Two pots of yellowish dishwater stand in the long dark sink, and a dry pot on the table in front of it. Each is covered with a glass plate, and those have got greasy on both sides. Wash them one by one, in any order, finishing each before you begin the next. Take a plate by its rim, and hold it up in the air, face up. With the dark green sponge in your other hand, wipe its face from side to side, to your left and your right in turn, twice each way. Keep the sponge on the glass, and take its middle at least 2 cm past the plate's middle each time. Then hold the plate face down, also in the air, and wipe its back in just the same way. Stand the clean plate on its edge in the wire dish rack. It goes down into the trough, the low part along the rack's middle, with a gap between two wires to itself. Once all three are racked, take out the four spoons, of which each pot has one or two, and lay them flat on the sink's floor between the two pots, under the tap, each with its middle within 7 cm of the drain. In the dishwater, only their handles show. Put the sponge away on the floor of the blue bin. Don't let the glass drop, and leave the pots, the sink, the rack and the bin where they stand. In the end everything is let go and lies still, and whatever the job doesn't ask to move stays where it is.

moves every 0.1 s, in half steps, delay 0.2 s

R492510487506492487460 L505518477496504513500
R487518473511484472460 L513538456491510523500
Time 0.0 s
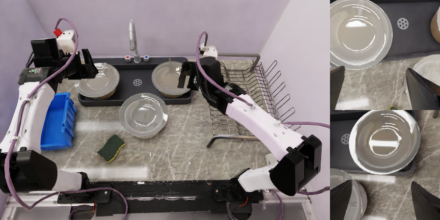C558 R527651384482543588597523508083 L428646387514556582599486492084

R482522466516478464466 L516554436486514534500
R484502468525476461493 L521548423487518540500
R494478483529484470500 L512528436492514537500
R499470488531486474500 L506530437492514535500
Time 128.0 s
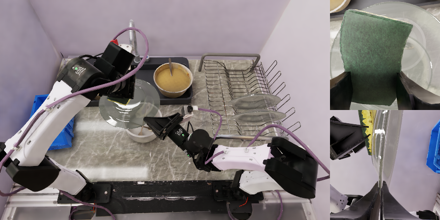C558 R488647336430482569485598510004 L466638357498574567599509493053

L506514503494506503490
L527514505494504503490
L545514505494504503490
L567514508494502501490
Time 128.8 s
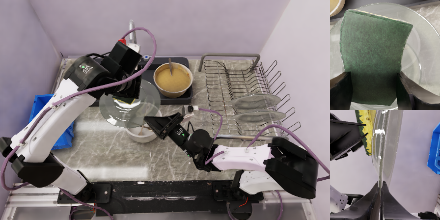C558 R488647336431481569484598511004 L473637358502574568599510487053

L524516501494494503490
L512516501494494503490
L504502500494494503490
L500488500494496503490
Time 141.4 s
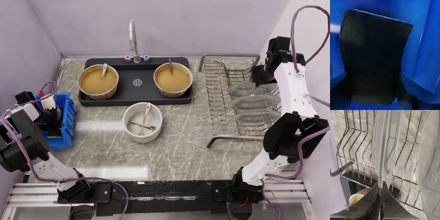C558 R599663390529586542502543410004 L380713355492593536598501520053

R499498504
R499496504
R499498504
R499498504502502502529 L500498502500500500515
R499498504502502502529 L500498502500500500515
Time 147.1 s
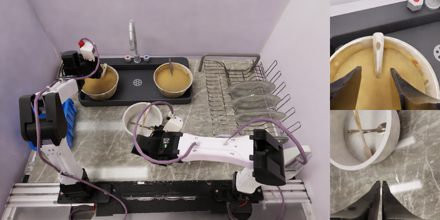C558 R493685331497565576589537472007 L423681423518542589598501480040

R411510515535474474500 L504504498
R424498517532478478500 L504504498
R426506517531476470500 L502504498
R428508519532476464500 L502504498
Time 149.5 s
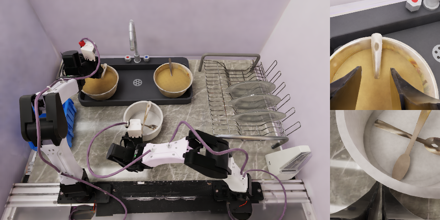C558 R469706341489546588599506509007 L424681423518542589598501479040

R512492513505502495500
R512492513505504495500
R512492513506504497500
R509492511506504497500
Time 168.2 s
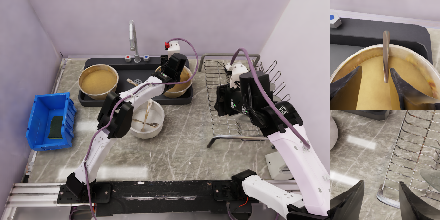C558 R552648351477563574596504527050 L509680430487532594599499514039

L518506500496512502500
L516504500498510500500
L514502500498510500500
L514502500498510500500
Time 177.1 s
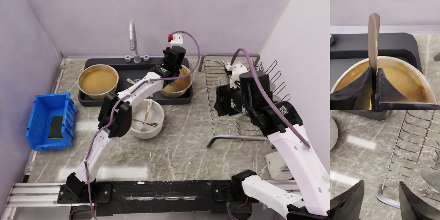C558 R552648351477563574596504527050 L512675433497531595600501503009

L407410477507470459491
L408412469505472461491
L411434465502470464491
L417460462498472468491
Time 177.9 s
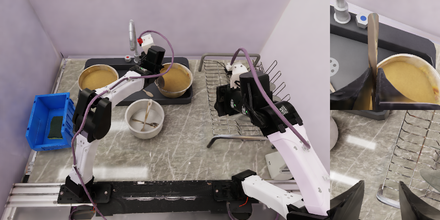C558 R552648351477563574596504527050 L487672426485539591593474527010

L404508474490462485491
L404526474487460490491
L426522475487470494491
L431534478484472500491
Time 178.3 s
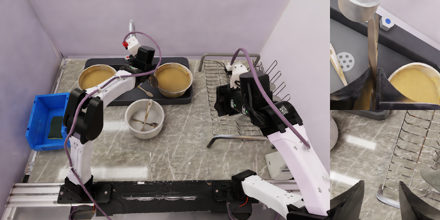C558 R552648351477563574596504527050 L475674425476545586585467542010

L437546482483474506491
L436566486477472511491
L442564489479474513491
L443576495476476515491
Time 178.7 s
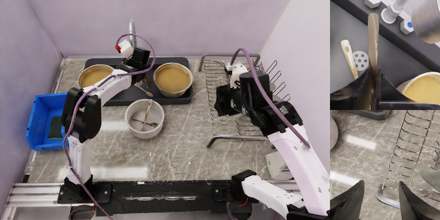C558 R552648351477563574596504527050 L467680423468551580579468552010

L443576495474476515491
L443572499474476517491
L449556496478478515491
L450556490478480515491
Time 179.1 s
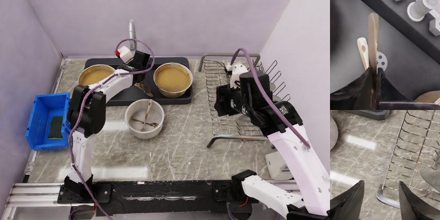C558 R552648351477563574596504527050 L461692424459558571576478561010

L454550486477482513491
L458542489481484510491
L460536489483486510491
L466532484485488506491
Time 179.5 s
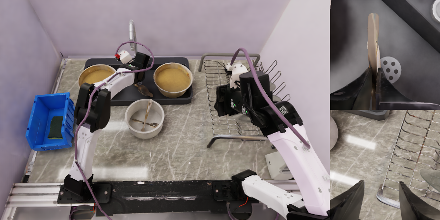C558 R552648351477563574596504527050 L458702425453563562573487567010

L472526485486490504491
L478520487488492501491
L482518488488494501491
L486520488488494499491
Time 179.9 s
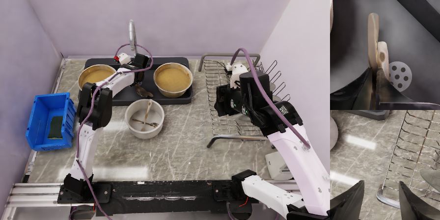C558 R552648351477563574596504527050 L455707425451566557571492570010

L486522486488494499491
L486524486488496497491
L486518486488496499491
L486512486490496501491
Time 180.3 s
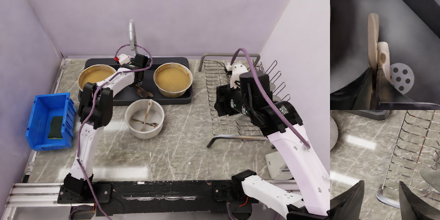C558 R552648351477563574596504527050 L455710425451568555570492571010

L486506488492496501491
L486504486492496503491
L486502486492496503491
L486502486494494503491
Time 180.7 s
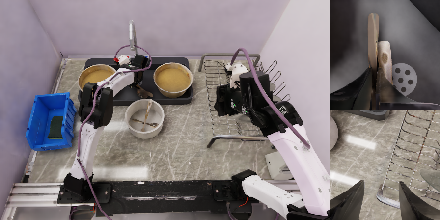C558 R552648351477563574596504527050 L454712425452569554570493571010

L487500490494496503491
L489500493
L494498497
L496498499
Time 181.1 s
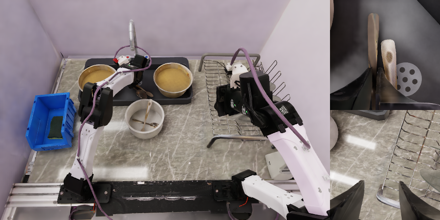C558 R552648351477563574596504527050 L453712424451570552569495572010

hold
hold
hold
hold
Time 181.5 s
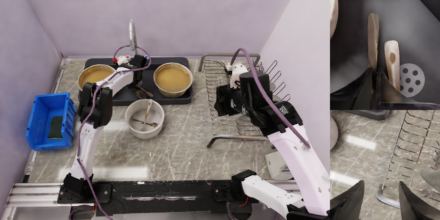C558 R552648351477563574596504527050 L453712423451571551569496572010

L500498502502500502514
L500498502502498502512
L500498502502500502510
hold
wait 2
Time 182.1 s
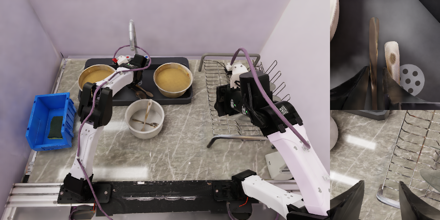C558 R552648351477563574596504527050 L452712423450570551568496573021

L502472500509500507500
L500442500516500512500
L508420485520510514500
L520400469524520513500
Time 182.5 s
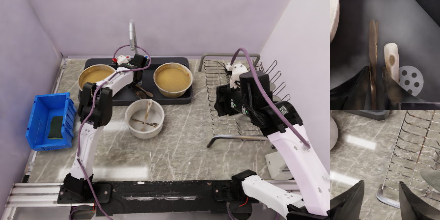C558 R552648352477563574596504527050 L452711424449569552568495573021

L541390453525534507519
L555386453530544498519
L547410470526538497515
L548428468521542493500
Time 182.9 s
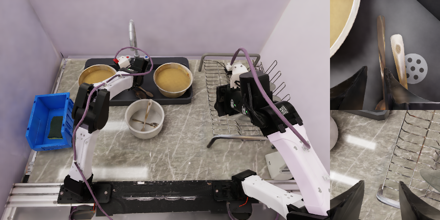C558 R552648352477563574596504527050 L454704417449562560574496567032

L556440463517546494500
L549458458509542495500
L558448451509546495500
L564438450511550495500
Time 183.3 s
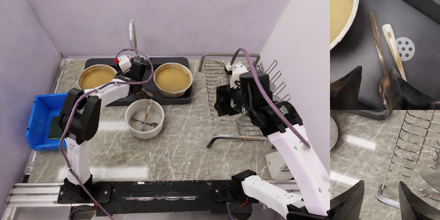C558 R552648352477563574596504527050 L458695410460557572584491554039

L554450447510546497500
L553448439506548501500
L554450435505550505500
L547460438503546506500
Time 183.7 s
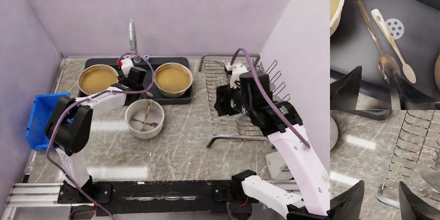C558 R552648352477563574596504527050 L464689403474555580592490537039

L550464427503548510500
L551468425503550510500
L546478430503544510500
L552484429505546507500
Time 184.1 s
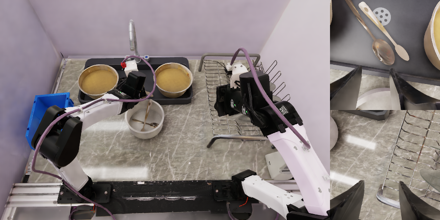C558 R552648352477563574596504527050 L470684393486553584598494520039

L550490433509546505500
L548498434509544505500
L541494453508536501500
L540490465510530499500
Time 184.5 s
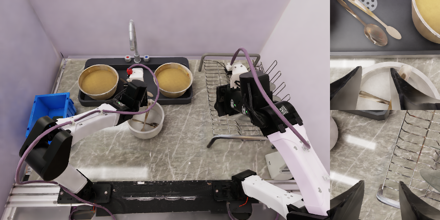C558 R552648352477563574596504527050 L475683383498551586600500502039

L537490469510528497500
L536494465510528497500
L534494466508526497500
L533490472509524495500
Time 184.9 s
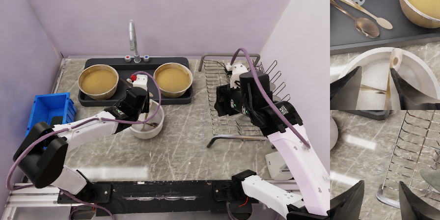C558 R552648352477563574596504527050 L479683377506549587600502491039

L529490476507522495500
L527492476507522495500
L527494475507522495500
L527494475507520495500
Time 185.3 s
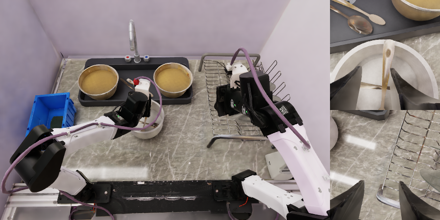C558 R552648352477563574596504527050 L481684374512547587599503485039

L526492479505518495500
L522490485503516494500
L519490490503514494500
L515490490503512494500
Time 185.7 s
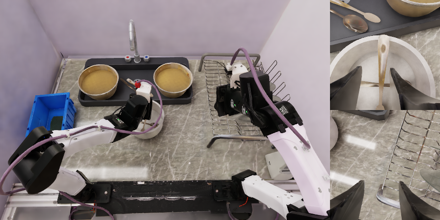C558 R552648352477563574596504527050 L483684372515546588598504481039

L515490490503512496500
L513492490503512496500
L513492490501510496500
L509496493501506496500
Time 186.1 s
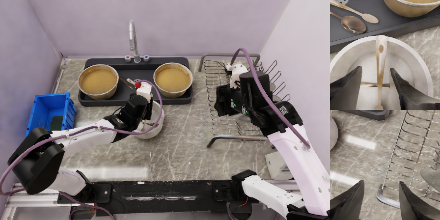C558 R552648352477563574596504527050 L484683372517545588598503479039

L507500495
L504502498
hold
hold
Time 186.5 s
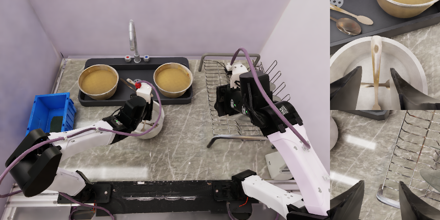C558 R552648352477563574596504527050 L485682371521544587597501476039

hold
L499524504502500500500
L499548506506500499500
L499548506
L501556512506498501500
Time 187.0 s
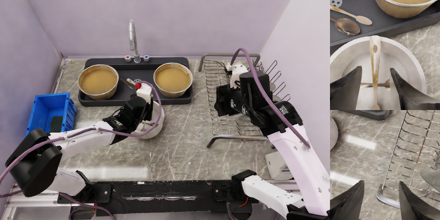C558 R552648352477563574596504527050 L485683370522543588597501475039

L506544517508498497500
L506532517508498497500
L502532518506498499500
L502524520
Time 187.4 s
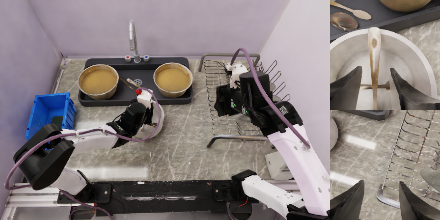C558 R552648352477563574596504527050 L485691371522541588597501475039

L500524520
L498524514
L497524510
L497524512
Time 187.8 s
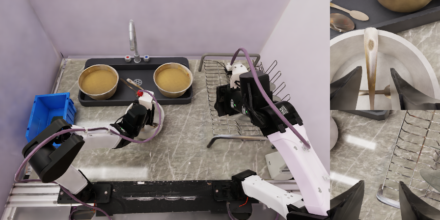C558 R552648352477563574596504527050 L487694372523539589597501475039

L496528513
L496534513
L494530513
L491524511
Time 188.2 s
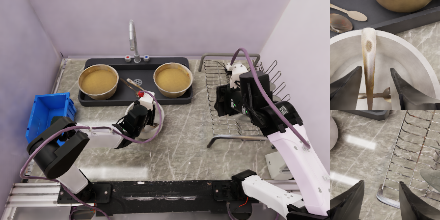C558 R552648352477563574596504527050 L488696373523538589597501474039

L491518509
L491514509
L489514507
L489516507
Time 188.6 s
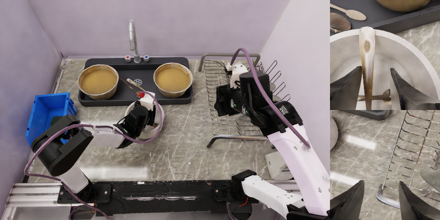C558 R552648352477563574596504527050 L488697374524538589597501474039

L491516505
L494510503
hold
hold
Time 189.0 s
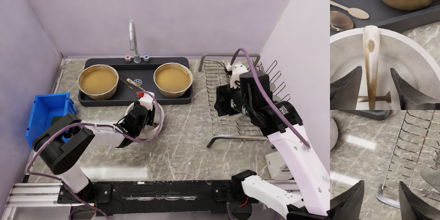C558 R552648352477563574596504527050 L487699375522539589597502475039

hold
L500498500500500498461
L500498500500500498461
L500498500500500498474
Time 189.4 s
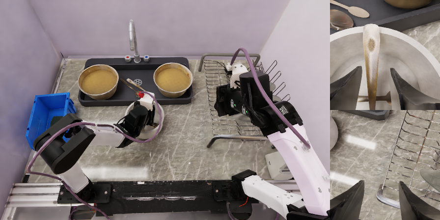C558 R552648352477563574596504527050 L487699375522540589597502475033

L500498500500500498486
L500498500500500500486
L500498500500500500486
L500478502
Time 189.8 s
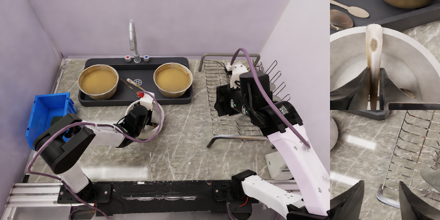C558 R552648352477563574596504527050 L487700375522540589597502475014

L501458506
L501436506
L505416505
L506398503
L504392501
L501386496
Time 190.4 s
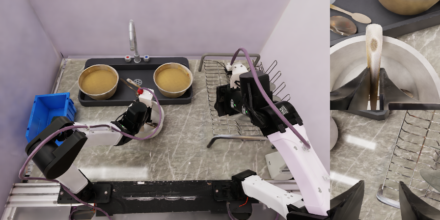C558 R552648352477563574596504527050 L486693375522539589597501475014

L499384494
L499420492
L497456490
L497492488495500505490
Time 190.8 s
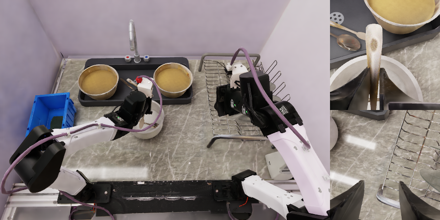C558 R552648352477563574596504527050 L487675376523537590597500475014

L497502490495500505490
L501494494
L501490496
L504488498
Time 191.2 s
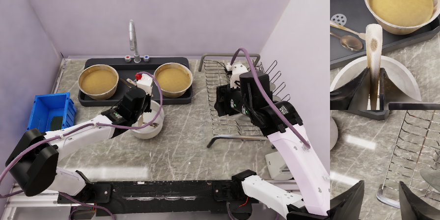C558 R552648352477563574596504527050 L487673375523539589597501475014

L502484500
L502482502
L502482504
L502486504
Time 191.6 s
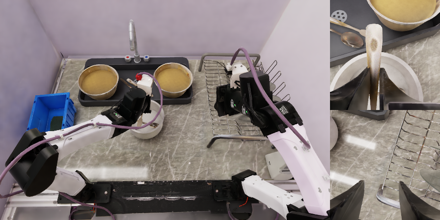C558 R552648352477563574596504527050 L486674375522541589597502475014

L502494502
hold
hold
hold
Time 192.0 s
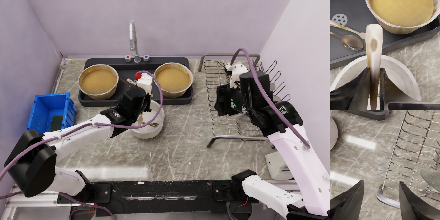C558 R552648352477563574596504527050 L486672375522539589597502475014

L487496524494494487490
L472492548491490473490
L458490570485486462490
L449498581481484458490
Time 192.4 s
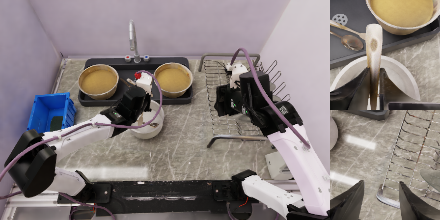C558 R552648352477563574596504527050 L486671376522539589597499476014

L471516556480494468490
L480526551478496466490
L478526551475498463490
L481522545478498468490
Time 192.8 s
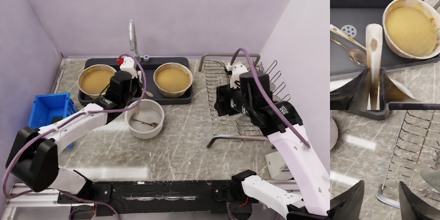C558 R552648352477563574596504527050 L477666389518538591597480489014

L471524556478492466490
L475528558476488465490
L484532548478492470490
L479544555476484473490
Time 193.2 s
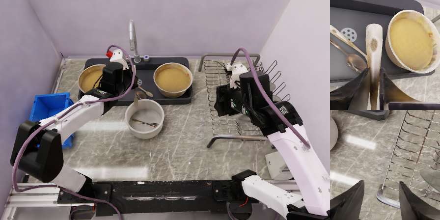C558 R552648352477563574596504527050 L471665397519540589593463496014

L475552558475478473490
L482548551477482477490
L481560555477474481490
L479574555476468485490
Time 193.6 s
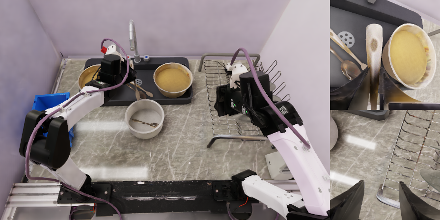C558 R552648352477563574596504527050 L468667407517544588587451508014

L486566548479472491490
L484580548477464497490
L483590544476460501490
L484578536480464502490
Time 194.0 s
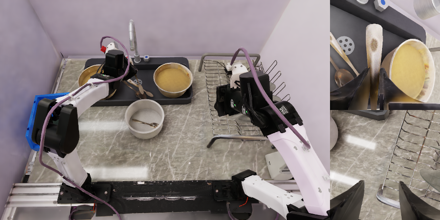C558 R552648352477563574596504527050 L467673415509549586581445523014

L490592533479462507490
L493602529475460511490
L495586525479466511490
L493598525477462513490
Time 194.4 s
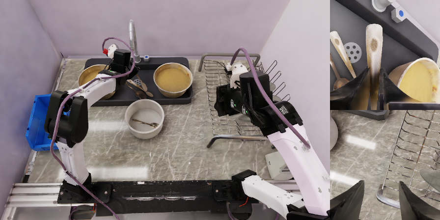C558 R552648352477563574596504527050 L465681422494555583575448540014

L486606520474458515490
L484590520478462515490
L485596512475466513490
L481596496473472511490
